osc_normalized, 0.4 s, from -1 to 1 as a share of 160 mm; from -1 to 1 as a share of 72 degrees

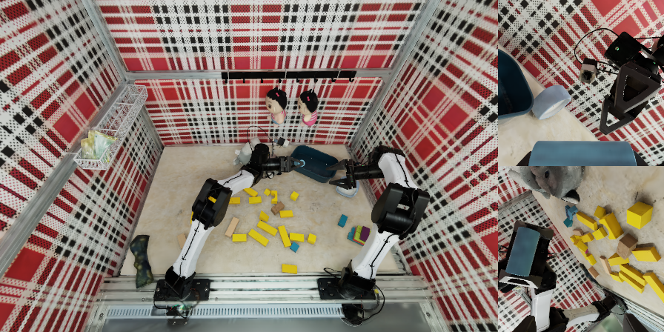R 382 -290 201, 22 85 -48, -55 -30 -78, 58. L 448 -162 203, 6 -100 -4, -65 -7 76, 59. Camera -119 52 888, 63 0 -78, 0 -100 -1

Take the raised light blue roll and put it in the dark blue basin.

[0.239, 0.254, -0.009, 0.096, 0.099, -0.041, -0.28, 0.000, 0.000, 0.000, 0.000, 0.000, 0.000, -0.05]
